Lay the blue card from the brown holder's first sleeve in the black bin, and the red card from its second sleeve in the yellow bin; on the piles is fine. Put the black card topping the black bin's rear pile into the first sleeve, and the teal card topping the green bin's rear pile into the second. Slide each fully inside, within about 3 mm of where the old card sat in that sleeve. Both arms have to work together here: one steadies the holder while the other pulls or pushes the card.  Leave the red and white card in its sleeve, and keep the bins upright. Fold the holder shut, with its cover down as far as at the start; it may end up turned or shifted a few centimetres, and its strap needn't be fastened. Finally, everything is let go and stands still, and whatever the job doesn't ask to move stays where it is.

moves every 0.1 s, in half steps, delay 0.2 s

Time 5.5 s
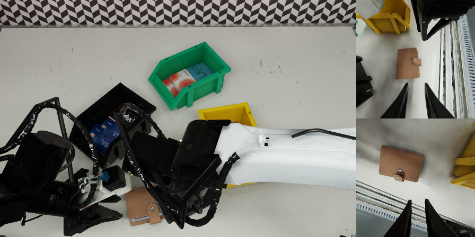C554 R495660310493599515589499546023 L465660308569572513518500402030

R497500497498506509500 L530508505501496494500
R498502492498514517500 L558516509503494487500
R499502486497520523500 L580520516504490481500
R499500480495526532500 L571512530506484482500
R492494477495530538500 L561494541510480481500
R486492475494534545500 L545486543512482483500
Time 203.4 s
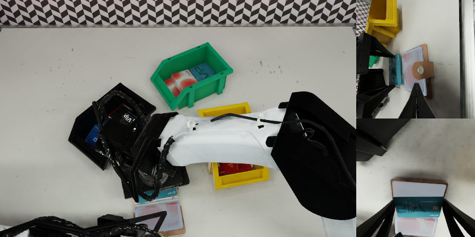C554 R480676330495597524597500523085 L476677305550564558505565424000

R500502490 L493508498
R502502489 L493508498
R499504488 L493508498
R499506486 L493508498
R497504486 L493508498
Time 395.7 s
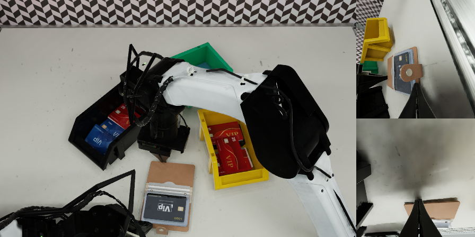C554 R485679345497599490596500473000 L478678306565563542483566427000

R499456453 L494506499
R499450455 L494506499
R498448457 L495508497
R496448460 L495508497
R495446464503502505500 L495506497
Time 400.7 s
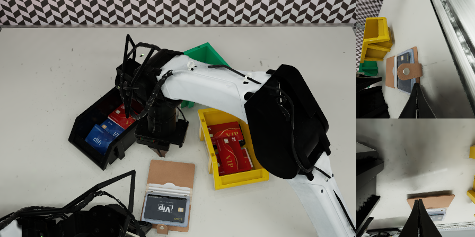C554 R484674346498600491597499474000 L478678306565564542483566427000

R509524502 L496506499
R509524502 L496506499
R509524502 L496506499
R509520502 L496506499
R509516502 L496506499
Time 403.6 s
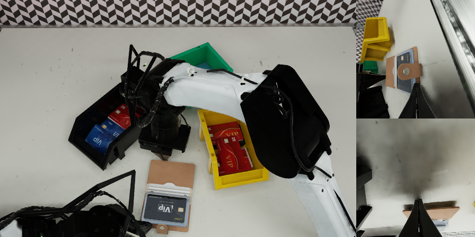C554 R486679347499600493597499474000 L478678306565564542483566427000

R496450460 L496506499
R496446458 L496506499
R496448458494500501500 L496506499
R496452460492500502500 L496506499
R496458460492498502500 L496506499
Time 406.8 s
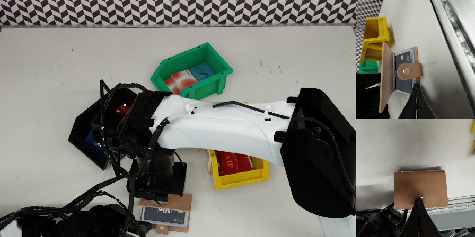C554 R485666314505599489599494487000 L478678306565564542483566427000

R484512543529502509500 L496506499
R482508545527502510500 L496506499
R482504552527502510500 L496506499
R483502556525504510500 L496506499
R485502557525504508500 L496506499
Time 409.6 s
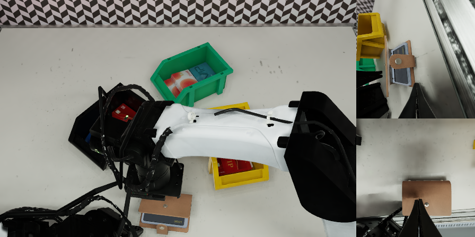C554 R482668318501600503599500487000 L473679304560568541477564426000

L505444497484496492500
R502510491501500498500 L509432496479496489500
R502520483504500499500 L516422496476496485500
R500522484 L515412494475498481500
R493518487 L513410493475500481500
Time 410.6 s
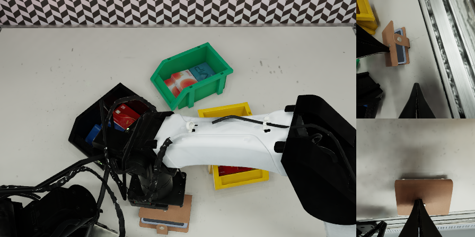C554 R484672315502600502599498487000 L461672300548584525475541412000

R491508498 L539422507499504471500
R493512498 L542426512503504470500
R491514498 L548430513507506469500
R491516498 L551432516511506469500
R491518498 L554432520513504468500
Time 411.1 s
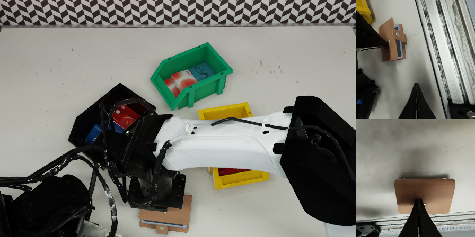C554 R484673315502600502599498487000 L458670298546587519475532409000

R491516498 L555432522512504466500
R491516498 L555430522514502466500
R491516498 L552438520513502468500
R491516498 L544454518510502475500
R491516498 L530472513508500482500
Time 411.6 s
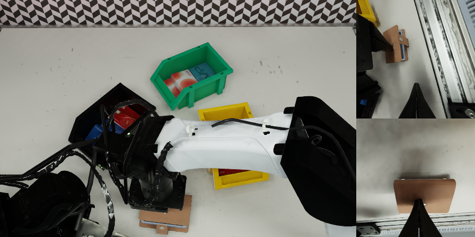C554 R484673314502600503599499486000 L459666298550585519476535409000

R491516498 L521482509505500488500
R491516498 L514488507504500493500
R491516498 L509494504
R491516498 L505496503
R491516498
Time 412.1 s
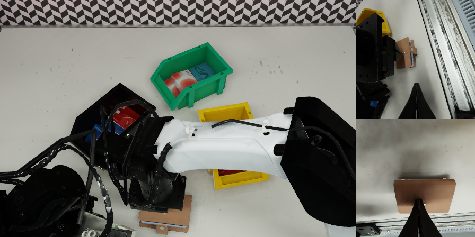C554 R484673314502600504599499486000 L464661300557579521478540411000

R491516498
R491516498
R491516498
R491516498
R491516498
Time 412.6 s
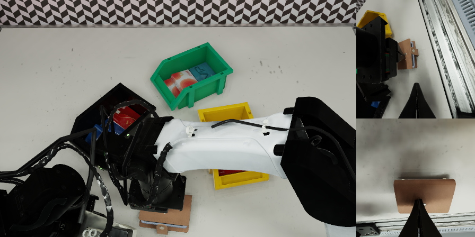C554 R484673314502600504599499486000 L464661300558579522479540411000

R491516498 L496502501
R493516498 L496502501
R493516498 L498502499
R493516498
R493516498
R493516498 L496502501
R493516498 L496502501
R493516498
R493516498
R493516498
R493516498
R493516498
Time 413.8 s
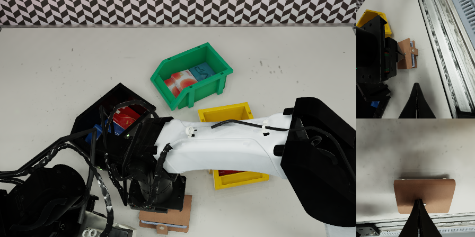C554 R484673314502600504599499486000 L464661300558579522479540411000

R493508498500498502500
R491502498503500503500
R489494498503500505500
R488486501504500507500
R486480501502500510500
R484474502503498512500
R505462497501500506500
R525454492500500500500
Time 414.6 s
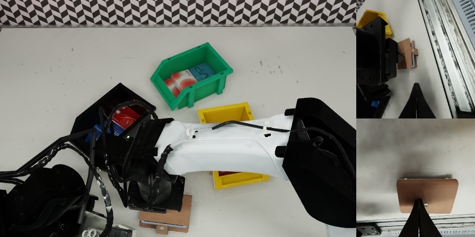C554 R482673315500600506599501486000 L464661300558579522478540411000

R542450486497500495500
R553452481495500489500
R556454478495498489500
R558454476496500491500
R560452475496500493500
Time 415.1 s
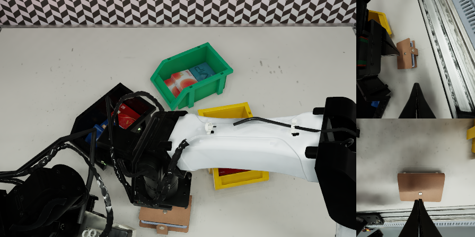C554 R486666313498600506599503486000 L464661300558579522478540411000

R555448474
R540462480
R527478485
R518494491497500495500
R515498492
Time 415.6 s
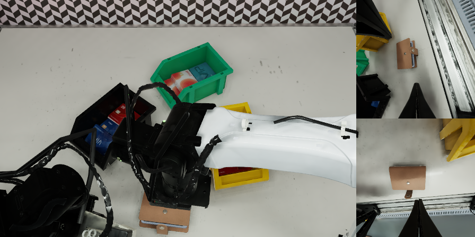C554 R493657310499600506599502486000 L464661300558579522478540411000

R509496496
R503494497
R500494500
R498494500
R496496501
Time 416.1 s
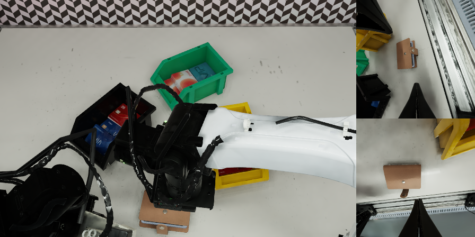C554 R496658309502600504599498487000 L464661300558579522478540411000

R496496501
R496498501
R497498503
R497498503
R496498501
R496498501
R497498503
R497498503
R497498503
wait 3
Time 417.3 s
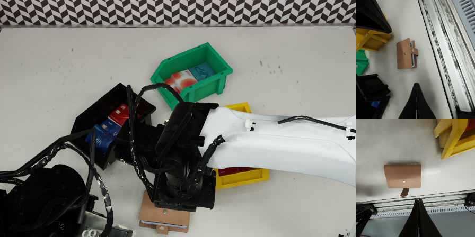C554 R496657309502600504599499486000 L464661300558579522478540411000

hold
R500500500500500500540 L500500500500500500540
R500500500500500500540 L500500500500500500540
R500500500500500500540 L500500500500500500540
R500502500500500500540 L500500500500500500540
R500502500500500500540 L500500500500500500540
R500500500500500500529 L500500500500500500528
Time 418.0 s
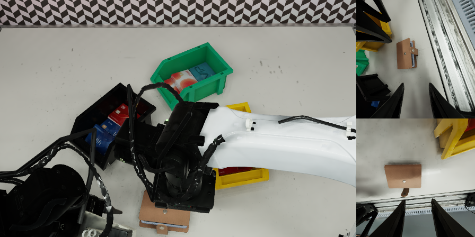C554 R496657309501600504599499486056 L464661300558579522478540411056

R500502500500500500513 L500500500500500500513
R500500500500500500505 L500502500500500500505
hold
hold
hold
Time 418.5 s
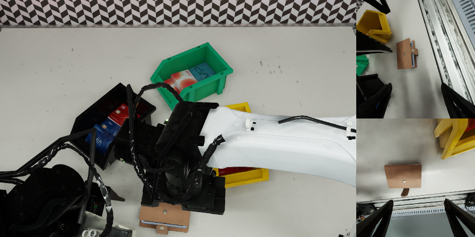C554 R496657309501600504599499486093 L464661300558579522478540411093

hold
hold
hold
hold
hold
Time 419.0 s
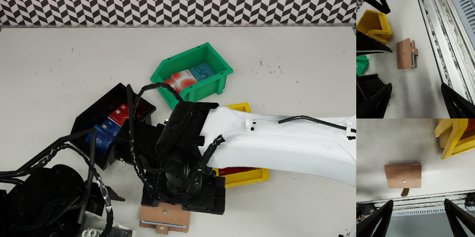C554 R496657309501600504599499486093 L464661300558579522478540411093

hold
hold
hold
hold
hold
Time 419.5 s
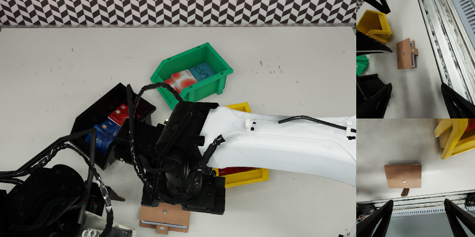C554 R496657309501600504599499486093 L464661300558579522478540411093

done
